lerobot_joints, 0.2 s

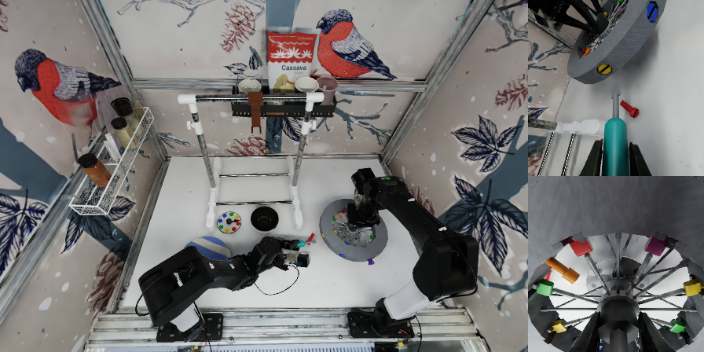R joints 9 95 79 -73 1 18, 297 -261 132, 2 0 -100, -15 -99 0, 32. L joints -56 92 29 40 2 49, 232 -43 104, 49 -78 -40, -73 -11 -68, 21. Camera -93 87 894, 63 -2 -77, -1 -100 1
{"right_j1.pos": 9.3, "right_j2.pos": 94.8, "right_j3.pos": 78.7, "right_j4.pos": -72.6, "right_j5.pos": 0.9, "right_j6.pos": 17.5, "right_grip.pos": 32, "left_j1.pos": -55.9, "left_j2.pos": 91.6, "left_j3.pos": 29.1, "left_j4.pos": 39.8, "left_j5.pos": 2.2, "left_j6.pos": 48.9, "left_grip.pos": 21}

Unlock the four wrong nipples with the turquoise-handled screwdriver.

{"right_j1.pos": 9.0, "right_j2.pos": 95.1, "right_j3.pos": 78.8, "right_j4.pos": -72.7, "right_j5.pos": 0.2, "right_j6.pos": 17.5, "right_grip.pos": 0, "left_j1.pos": -57.0, "left_j2.pos": 94.1, "left_j3.pos": 31.5, "left_j4.pos": 43.4, "left_j5.pos": -1.5, "left_j6.pos": 49.3, "left_grip.pos": 0}
